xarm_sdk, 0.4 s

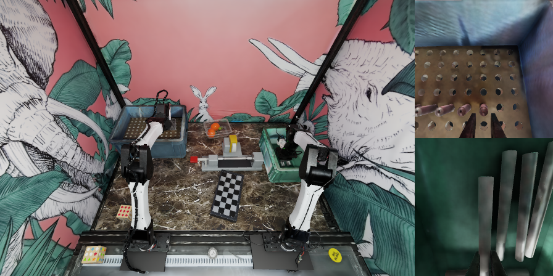R 410 -391 37, 5 0 -100, 0 -100 0, 11. L 593 270 147, 68 1 -73, 1 -100 -1, 17. Camera -120 43 879, 64 0 -77, 0 -100 0
right.set_servo_cartesian([409.9, -391.1, 37.2, -179.9, -2.6, 0.2])
right.set_gripper_position(97)
left.set_servo_cartesian([592.6, 269.5, 147.3, -179.5, -43.2, 0.4])
left.set_gripper_position(157)

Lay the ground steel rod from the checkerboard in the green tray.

right.set_servo_cartesian([426.1, -389.9, 21.0, -180.1, -6.9, 0.7])
right.set_gripper_position(0)
left.set_servo_cartesian([601.0, 269.2, 127.8, -179.6, -44.4, 0.5])
left.set_gripper_position(164)
